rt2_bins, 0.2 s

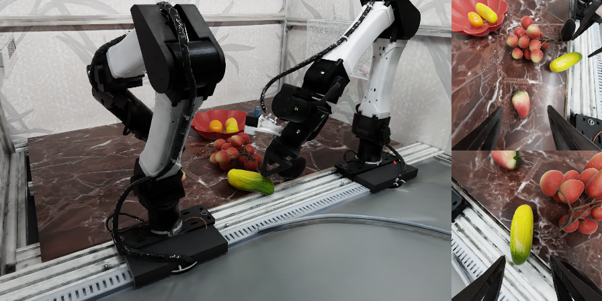R 47 14 70, 37 36 -85, 67 -74 -2, 67. L 175 217 124, 16 -65 -74, -97 -26 2, 68. Camera -539 472 445, 79 -45 -41, -50 -87 0

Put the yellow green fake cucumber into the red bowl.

0 126 131 126 128 127 125 70 128 128 128 129 128 128 67
